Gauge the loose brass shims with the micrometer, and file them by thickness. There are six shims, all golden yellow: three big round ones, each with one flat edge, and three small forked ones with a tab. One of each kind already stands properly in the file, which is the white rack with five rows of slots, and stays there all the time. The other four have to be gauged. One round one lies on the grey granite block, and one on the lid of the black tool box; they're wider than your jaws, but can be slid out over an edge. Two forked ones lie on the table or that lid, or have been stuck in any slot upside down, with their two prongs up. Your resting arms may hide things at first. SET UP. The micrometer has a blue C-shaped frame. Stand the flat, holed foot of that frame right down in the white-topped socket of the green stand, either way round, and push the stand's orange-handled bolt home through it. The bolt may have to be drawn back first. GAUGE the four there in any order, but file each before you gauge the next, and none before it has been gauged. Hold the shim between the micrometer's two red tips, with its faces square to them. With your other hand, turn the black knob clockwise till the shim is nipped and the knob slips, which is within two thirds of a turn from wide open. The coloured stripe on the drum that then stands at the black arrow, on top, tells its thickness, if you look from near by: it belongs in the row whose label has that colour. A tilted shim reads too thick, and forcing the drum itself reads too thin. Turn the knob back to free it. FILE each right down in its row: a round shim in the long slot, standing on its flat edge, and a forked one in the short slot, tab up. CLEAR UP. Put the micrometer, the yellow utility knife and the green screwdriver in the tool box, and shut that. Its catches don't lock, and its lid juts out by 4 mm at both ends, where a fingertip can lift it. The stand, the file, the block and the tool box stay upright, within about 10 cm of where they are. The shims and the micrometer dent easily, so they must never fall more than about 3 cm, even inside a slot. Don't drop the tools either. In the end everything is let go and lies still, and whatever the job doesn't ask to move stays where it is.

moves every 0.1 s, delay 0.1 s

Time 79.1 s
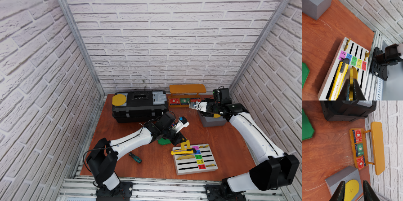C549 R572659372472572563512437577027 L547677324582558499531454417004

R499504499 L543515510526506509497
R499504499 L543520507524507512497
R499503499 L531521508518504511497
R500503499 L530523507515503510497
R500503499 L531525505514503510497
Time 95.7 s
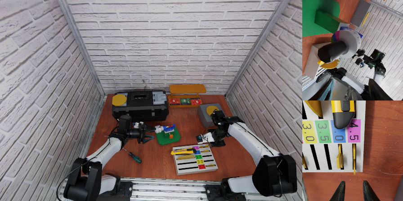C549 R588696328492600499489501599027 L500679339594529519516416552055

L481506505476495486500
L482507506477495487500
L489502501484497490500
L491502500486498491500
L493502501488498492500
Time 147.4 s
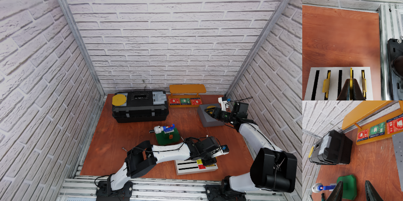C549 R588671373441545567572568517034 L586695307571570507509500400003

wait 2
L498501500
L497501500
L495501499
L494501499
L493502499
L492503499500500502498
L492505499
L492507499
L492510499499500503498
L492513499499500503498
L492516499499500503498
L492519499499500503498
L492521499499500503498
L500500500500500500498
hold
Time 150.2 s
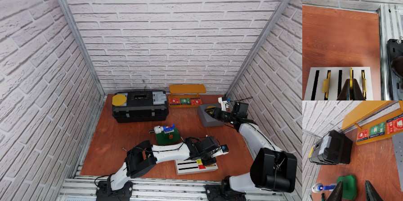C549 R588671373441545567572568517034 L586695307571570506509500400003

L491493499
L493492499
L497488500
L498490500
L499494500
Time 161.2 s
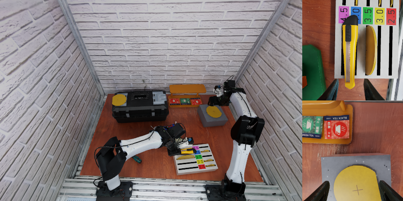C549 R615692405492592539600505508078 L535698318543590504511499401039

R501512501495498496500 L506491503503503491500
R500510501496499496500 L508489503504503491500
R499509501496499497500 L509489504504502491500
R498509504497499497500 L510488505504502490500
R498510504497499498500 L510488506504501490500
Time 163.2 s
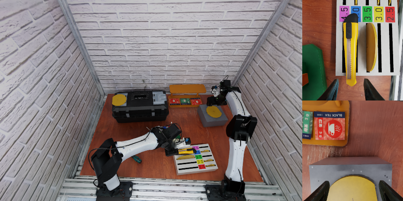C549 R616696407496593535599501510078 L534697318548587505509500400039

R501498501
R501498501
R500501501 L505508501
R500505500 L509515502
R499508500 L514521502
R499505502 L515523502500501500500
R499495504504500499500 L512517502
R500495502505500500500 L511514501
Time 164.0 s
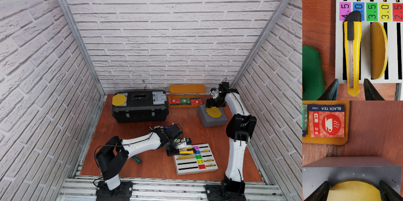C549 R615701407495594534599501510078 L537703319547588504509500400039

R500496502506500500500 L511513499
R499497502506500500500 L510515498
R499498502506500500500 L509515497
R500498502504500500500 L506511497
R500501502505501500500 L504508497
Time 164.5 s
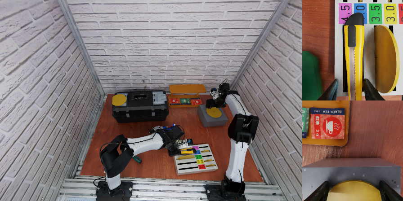C549 R615701407496592538599500510078 L539706320548587504508500400039

R500503502507500501500 L502507497
R500506502509500501500 L502507497
R500509502509500501500 L501507497
R498509502506500501500 L501507496
R499509502503500501500 L500507497
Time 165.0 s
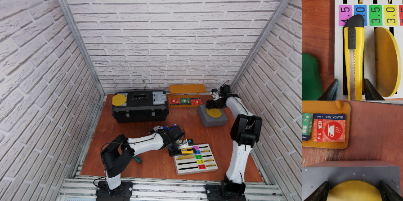C549 R615701407495588548599500511078 L540707320549587504508500400039

R500509502 L499505498
R500509501 L498504500
R500509501 L498503500
R500509501 L498503500
R500509501 L498502500
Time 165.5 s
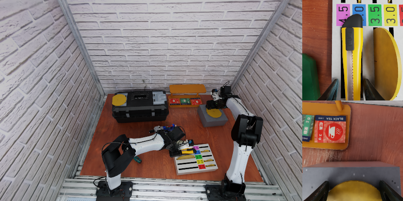C549 R615701407495587548599500511078 L541708319549587504508500400039

R500509501 L498502500
R500509501
R501509501
R500509494495501501500 L499500500500500500460
R499510488490501501500 L499500500500500500460
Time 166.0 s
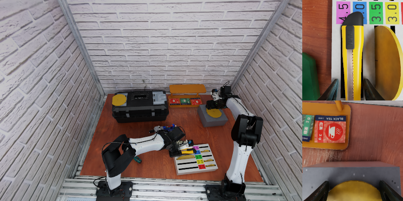C549 R615701407495587548599500511078 L540708319548587505509500400026

R497510481485501501500 L499500499500500501475
R496511475481501501500 L499500499500500501475
R496511463476501501500 L499500499500500501475
R496511453473501501500
R495512455476500501500
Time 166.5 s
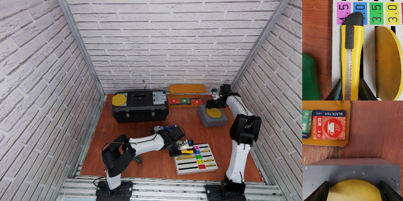C549 R615700405495592539599501510078 L540708320548587505509500400026

R496513456480500502500
R495514459484500502500
R495514456486500503500
R495514453486500503500
R493514460487500503500
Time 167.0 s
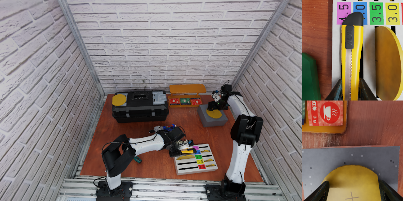C549 R616700398497594533600500510078 L540708320548587505509500400026

R494513466488500503500
R495513469489500503500
R495513467489501503500
R494513469489501504500
R496511475492501503500
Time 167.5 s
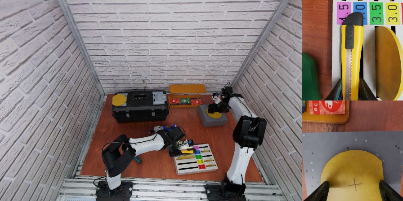C549 R616700393496595531599500511078 L540708320548587505509500400026

R497510481496501503500
R499508484498500502500
R499508485497501502500
R499508486496501502500
R499508486495501502500
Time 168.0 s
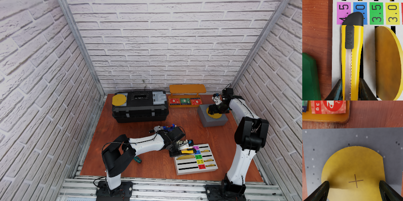C549 R615700392496594534599500511078 L540708320548587505509500400026

R499508486494501502500
R499508486494501502500
R499508486494501502500
R499508486494501502500
R499508486494501502500
R499508486494501502500
R499502496497500501511 L499488503
R499496507500500500511 L498475507
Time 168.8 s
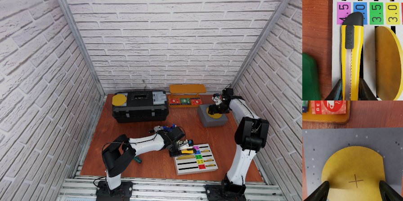C549 R615700392496594534599500511082 L540708319548588505509500400026

R499491509502500500506 L484475505500502498490
R499486511505500500500 L472477503501504494490
R500485510506500500500 L472482500501504493490
R500480512508500501500 L470481499501505491490
R499475514510500501500 L472481498502506489490
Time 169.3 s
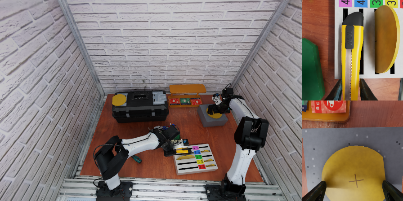C549 R615700392496594533599501511088 L531705319546589503509499400026

R498473515511500501500 L474484497501506489490
R498466515510500501500 L471485499502505489490
R498459515508500501500 L472486499503506489490
R498457515508500501500 L476488499504505490490
R498468516504501501494 L475491500504504491490
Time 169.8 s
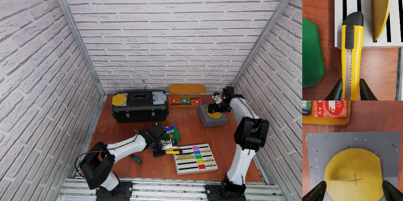C549 R616694394496593537599499511088 L514706318550587501507497400026

R496489513497501502494 L473494501505503492490
R496499511495501502500 L478495502504502493490
R497508511494501502495 L479500503505502495490
R497508511493501501495 L482503504506502495490
R497504522498501500500 L480512503505501498490
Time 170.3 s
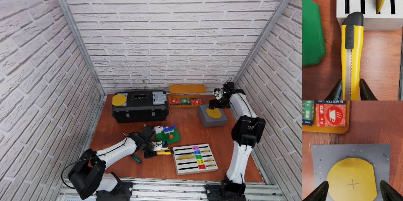C549 R616695399495595531599502511078 L503709317550587503508499400026

R497502526501501499500 L483514503504501499490
R496501519 L492508506505502498490
R496497512 L497507506504502498490
R497494506 L499508505503501498490
R497492504 L500510504
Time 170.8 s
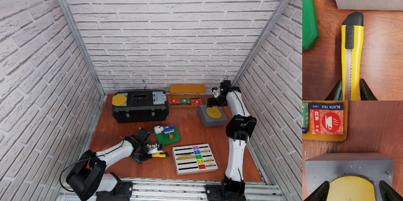C549 R616698405496595530599501511078 L497716316547588503509499400026

R497491505503501499500 L499509503501501498490
R497490506504500499500 L501507506502501497490
R497491506504500499500 L502505507503501497490
R497491506504500500500 L503505507503501497490
R498491506504500500500 L503502506503501497490
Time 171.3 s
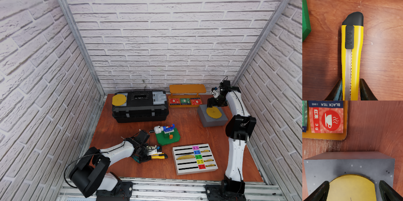C549 R616698405496595530599501511078 L496721315546589502508498400026

R500491505504501500500 L504501507503501496490
R500492504503500500500 L503501506503501496490
R500492503 L503501506503501497490
R500493501 L503501505502501497490
R500494501 L503499505502500497490
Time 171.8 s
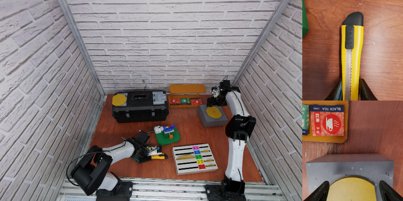C549 R616697406496595532599500510078 L496722315546589502508498400026

R499496499 L502499504502500497490
R499496499 L501499504
R500496499 L501498503
R499496499 L501498503
R499497499 L500498503
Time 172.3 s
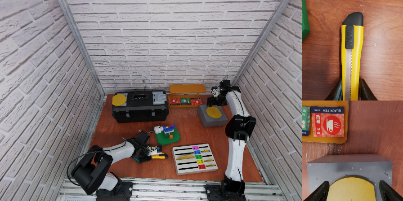C549 R616697406497595532599500510078 L497722316547588503508499400026

R499498499 L501498503
L501498502
L502498501
R499502499 L502498500
R500503499 L502498500
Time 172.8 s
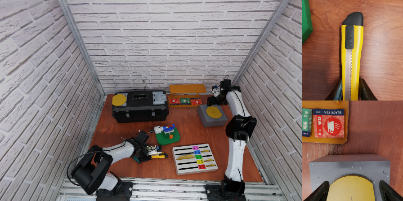C549 R616695406497594533599500510078 L496722317548588504509500400026

R500502499 L502498500
R500503499 L501498499
R500503499 L501498499
R500502499 L501499500
R500502499
R500502499
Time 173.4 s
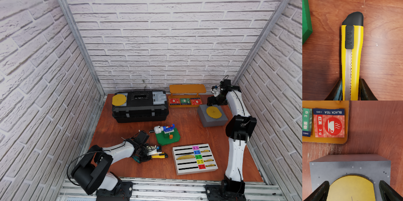C549 R616695406496594533599500510078 L497722316548587504508500400026

R500502500
R500502500
R500502500
R500502500
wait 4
R499505500499500500493 L500499500500500500520
R499509500498500500493 L500500500500500500520
R498513500497500499489 L500500500500500500518
R497516500496500499492
R497519500498500500495
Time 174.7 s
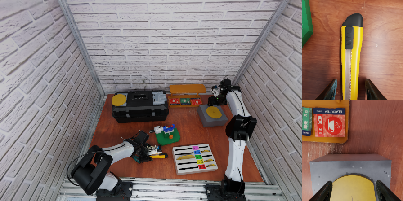C549 R615695406496594533599500511065 L497722317549587504508500400045

R499521500501501500500
R501522500503501500500
R501508504509501500500
R501510505509501501500
R501512505509501501500
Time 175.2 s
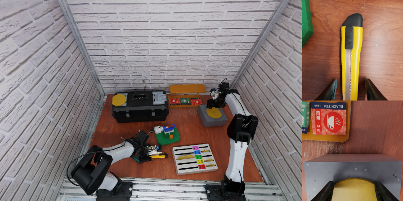C549 R614700405496593536599500511064 L497722317549587504508500400045

R502513505505501501500
R502512504
R502512503
R501512502
R501512501
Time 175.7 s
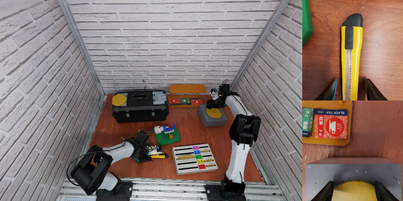C549 R614700406496591541599499512064 L497722317549587504508500400045

R502512501
R502512501
R501511500
R500510498
R500509498
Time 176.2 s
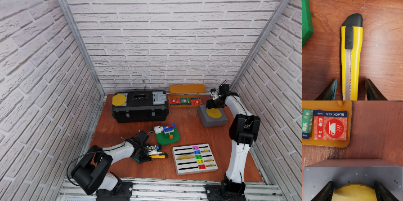C549 R614701407496590542599499512064 L497722317549587504508500400045

R500508498
R500508498
R499508491494501501500
R498509484489501501500
R497509478485501501500
R497509471481500501500
R496511462478500501500
R495513452475500502500
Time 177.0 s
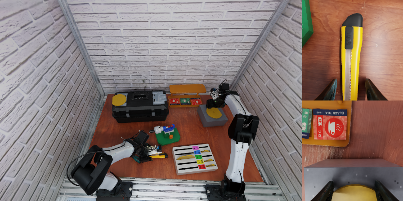C549 R614701407495592538599501511064 L497722317549587504508500400045

R496513446473500501500
R496512442471501501500
R497512443471501501500
R497512444472501501500
R497513444475501501500
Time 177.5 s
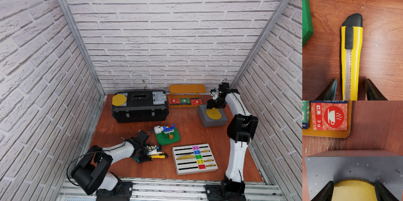C549 R614700402495596529599502511064 L497722317549587504508500400045

R497513448478500501500
R498513450481500501500
R498513451482500501500
R498513453483500501500
R499513456484501501500
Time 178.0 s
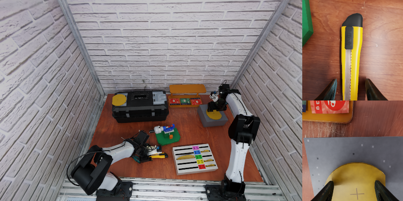C549 R613700394495598521599503511064 L497722317549587504508500400045

R500512464487501501500
R501511471490501501500
R502511477492501501500
R503510480493501500500
R503509483494501500500
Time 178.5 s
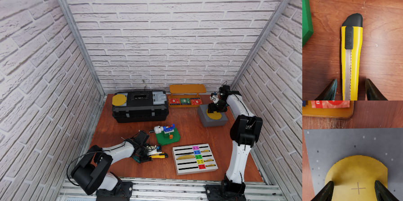C549 R613700392495597523599502511064 L497722317549587504508500400045

R504509486495501500500
R504509486494501500500
R504509485494501500500
R504509485494501500500
R504509485494501500500
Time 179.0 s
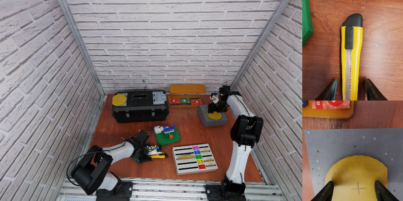C549 R613700392495597524599502511064 L497722317549587504508500400045

R504509485493501500500
R504509485493501500500
R504509485493501500500
R504509485493501500500
R502503492497500500500 L500486500
R500497500500500500500 L500472500
R500492499 L501466499496496496500
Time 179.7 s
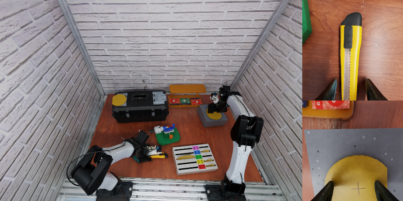C549 R613700392495597524599502511064 L496721316548588503508499400045

R500488498 L503463500493492491500
R500484498 L500471496488488488500
R500480497 L500475492483485487500
R502479500501507498500 L501473494483484485500
R504479503503515496500 L501472496483483484500
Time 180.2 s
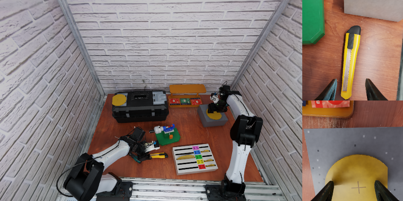C549 R613699392495597522599503510064 L495711316558582500521486403045

R506481504505520493507 L501471499484482484500
R507481505506523491507 L501472500483482484500
R505480505507522491507 L501474501483482484505
R504477505508522491500 L501476501482483484505
R506476505508521491505 L501477502482483485500
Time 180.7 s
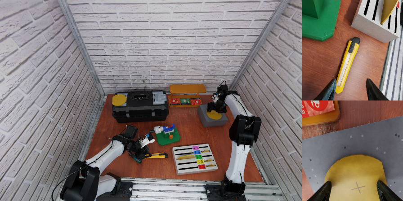C549 R614700393506597523599498486073 L494703318571571502539463415049

R506476503508521490500 L501478503481483485500
R506476503508520490506 L502479504480484485500
R506476502508520490500 L502480506480484485500
R506477501508521490505 L502482506480485485500
R506477501509521489500 L502483508479485486500
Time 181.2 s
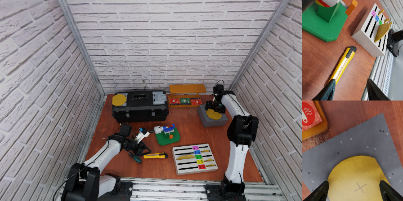C549 R613700394517596523593492465080 L493698320580560504547442434049

R506477501509521489505 L502485509479485486500
R506477501509520489500 L502486510478485486500
R507478501509520489505 L502486511479486486505
R508479501509520489500 L502487511478486486505
R508480501508520489500 L501488510478486486500
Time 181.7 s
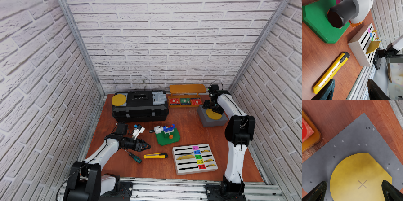C549 R613698394531592523581487443088 L492694324587548507547420464054

R508481501508520490500 L501488510477486486500
R508482501508520489500 L500488510477487486500
R508481499508520489500 L500488511477487486500
R508479499509520489500 L499488511477488486500
R507478499509520488500 L498488511477488486500
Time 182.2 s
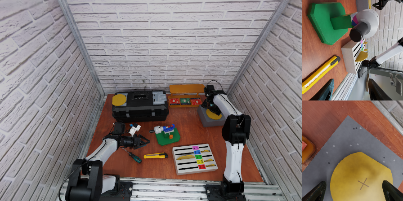C549 R613699395542589520567485427088 L491691328591539511540409492054

R508478498509520488500 L498488512476488486500
R508479498509520487500 L497488512476489486500
R506481499509517488500 L497488512476489486500
R504482502508513489500 L496488513476489487500
R504481502507509491500 L497489513477490487500
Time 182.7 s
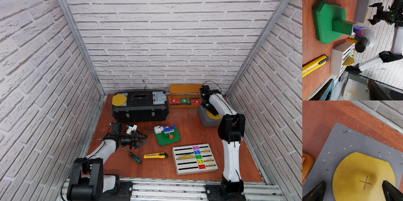C549 R612699396553583516547487412088 L489688332594528518523407527054

R505479501505505492500 L496489514477490487500
R506478499504503493500 L497490515477490488500
R507478500503502493500 L497491516476490488500
R506478500503501494500 L498492517477490489500
R506478500503501494500 L499494517477490489500
